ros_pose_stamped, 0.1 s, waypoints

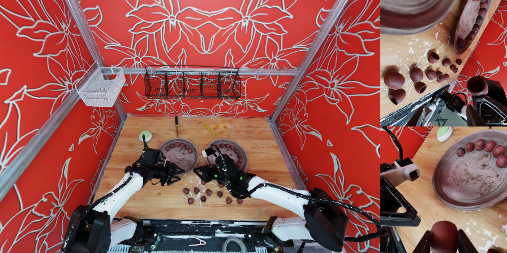R 254 22 147, 42 75 -51, 52 -66 -54, 29. L 233 107 131, 16 -82 -55, 44 -44 78, 48. Camera -92 60 861, 66 0 -75, 1 -100 1
right_pose: {position: {x: 0.2543, y: 0.0215, z: 0.1471}, orientation: {x: -0.853, y: -0.164, z: -0.318, w: 0.380}}
right_gripper: {position: 0.0287}
left_pose: {position: {x: 0.2332, y: 0.1066, z: 0.1314}, orientation: {x: 0.849, y: 0.237, z: -0.039, w: 0.471}}
left_gripper: {position: 0.0481}

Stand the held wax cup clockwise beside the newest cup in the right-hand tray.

right_pose: {position: {x: 0.2748, y: -0.0358, z: 0.1360}, orientation: {x: -0.878, y: -0.227, z: -0.267, w: 0.325}}
right_gripper: {position: 0.0233}
left_pose: {position: {x: 0.2058, y: 0.0997, z: 0.1183}, orientation: {x: 0.903, y: 0.084, z: 0.008, w: 0.422}}
left_gripper: {position: 0.0473}
